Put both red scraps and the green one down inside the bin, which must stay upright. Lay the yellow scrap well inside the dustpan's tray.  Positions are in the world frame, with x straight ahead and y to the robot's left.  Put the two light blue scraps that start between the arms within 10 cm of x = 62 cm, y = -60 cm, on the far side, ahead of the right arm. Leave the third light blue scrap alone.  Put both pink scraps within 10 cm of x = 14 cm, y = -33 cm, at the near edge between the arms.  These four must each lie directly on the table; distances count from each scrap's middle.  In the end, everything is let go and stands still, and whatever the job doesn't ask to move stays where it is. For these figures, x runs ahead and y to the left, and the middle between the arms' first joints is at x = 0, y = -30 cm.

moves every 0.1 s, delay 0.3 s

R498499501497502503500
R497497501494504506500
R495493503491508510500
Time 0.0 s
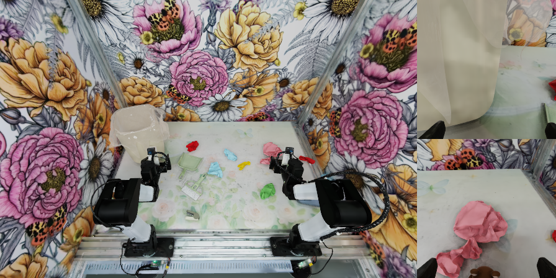C550 R599693383513536593599496488094 L436690384493527596600498508094

R493484507490511514500
R493485506488515516494
R494493502485517516494
R495501497482519516495
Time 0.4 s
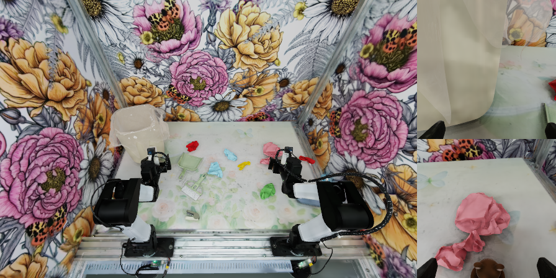C550 R597693384514544589599501484094 L436690384493527596600498508094

R496504495482520515500
R497504495482522514500
R496508495482523513500
R496511494481524512495
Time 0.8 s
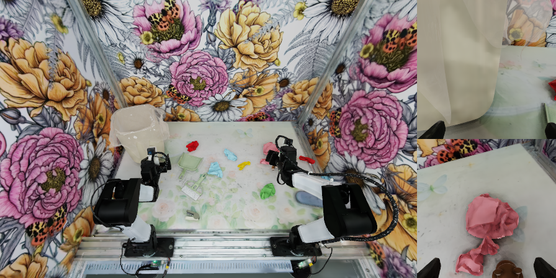C550 R593689386517557580595513470087 L436690384493527596600498508094

R496511493482524511495
R496511492483525510495
R496510492484526509500
R495511491484526507500
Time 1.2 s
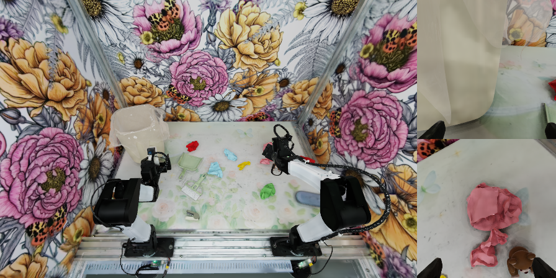C550 R590690388523571566585519450082 L436690384493527596600498508094

R495511491484527506500
R495512490484527504495
R496512489484528503495
R497512487485527501495
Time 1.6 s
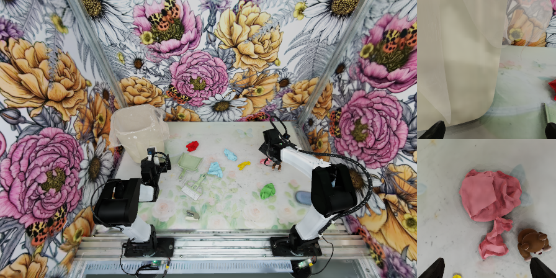C550 R586692390528582550570519431080 L436690384493527596600498508094

R498511486486525500500
R500509485488521498500
R502507485489518497500
R502506486490516496500
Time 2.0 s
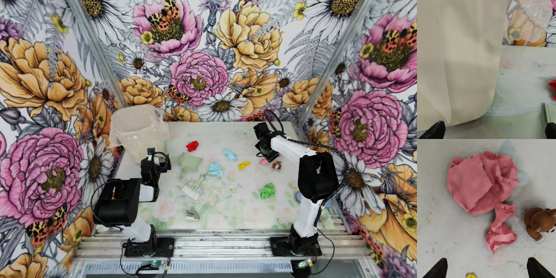C550 R582696391532589533551513415073 L436690384493527596600498508094

R502506487491514496500
R501506488491513495500
R502505488491511495500
R504502489493508495500
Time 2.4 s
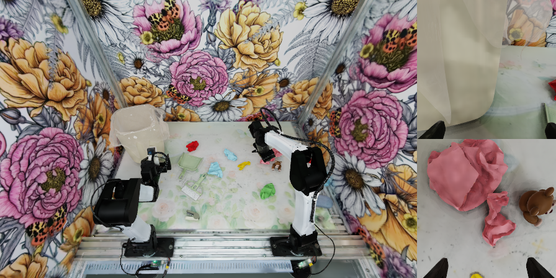C550 R580698391535591522537508407073 L436690384493527596600498508094

R506500488494505495500
R507499488495503495500
R506498490495502496500
R506498491496502496500
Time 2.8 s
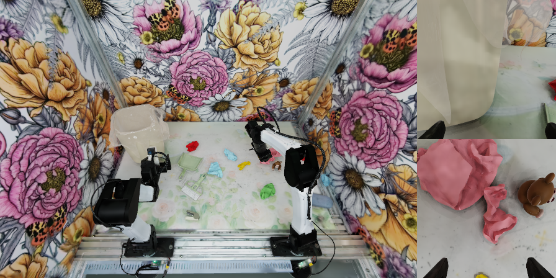C550 R578700390537592516530505405073 L436690384493527596600498508094

R505499493496501496500
R505500494497501496500
R503501496498500498500
R502500498
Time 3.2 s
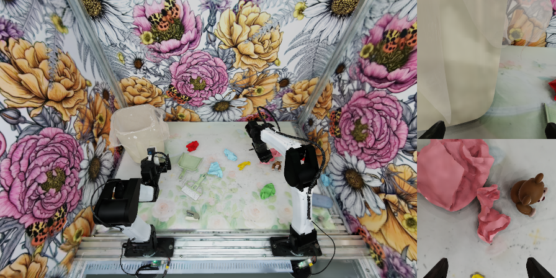C550 R579699389538591513528502404073 L436690384493527596600498508094

hold
hold
hold
R506514503500505500500
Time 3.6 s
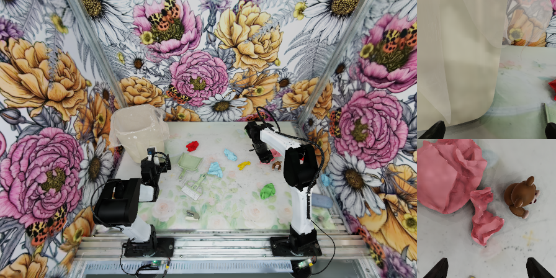C550 R580700388540591511527500404073 L436690384493527596600498508094

R511527505500510500500
R510529505500510500500
R513533506500511500500
R516533507502510501500
R515530506502507501500
R513528504502505501500
R509521503501503501500
